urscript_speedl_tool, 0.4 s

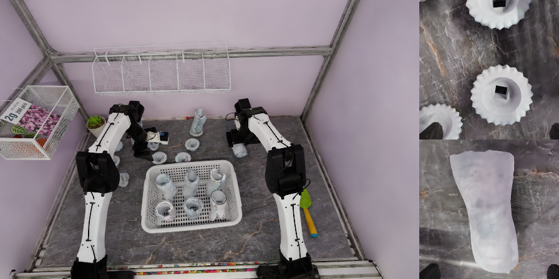R 133 781 627, -5 96 27, 98 0 18, 88. L -256 789 599, 33 95 2, -6 4 -100, 89. Camera 876, -1 77 64, 100 1 0

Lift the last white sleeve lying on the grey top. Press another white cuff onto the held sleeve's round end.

speedl(in_tool([0.000, 0.000, 0.000, 0.00, 0.00, 0.00]), a=5) # right
rq_move(0) # right
speedl(in_tool([0.000, -0.001, 0.001, -0.01, -0.01, -0.01]), a=5) # left
rq_move(0) # left
